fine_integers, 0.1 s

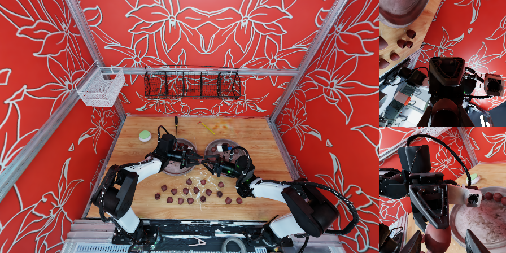R 284 -15 191, 37 93 -1, 80 -32 -51, 47. L 286 12 188, -10 -99 -14, 49 -17 85, 29. Camera -92 60 861, 66 0 -75, 1 -100 1
28377,-1513,19136,-16030,-5504,-10900,4720,28557,1158,18832,16897,3674,-4730,2942

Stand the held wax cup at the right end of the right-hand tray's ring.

28078,-491,18858,-16039,-5681,-10634,4156,28557,1158,18832,16898,3668,-4724,2384
